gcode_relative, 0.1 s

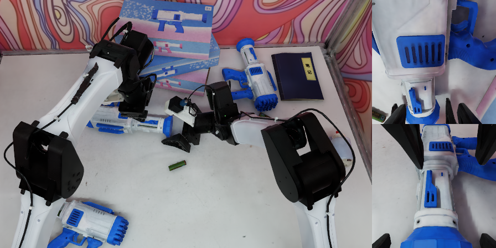R 440 8 28, 15 88 -45, 98 -18 -1, 92. L 466 76 82, 8 -15 -99, 98 -16 11, 56. Camera 20 -17 795, 49 -3 -87, -3 -100 2

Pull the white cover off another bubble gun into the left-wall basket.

T1 G91 G1 X0.0 Y0.0 Z0.0 A0.0 B0.0 C0.0 S92.4
T2 G91 G1 X0.0 Y0.0 Z0.0 A0.1 B-0.1 C0.0 S55.6
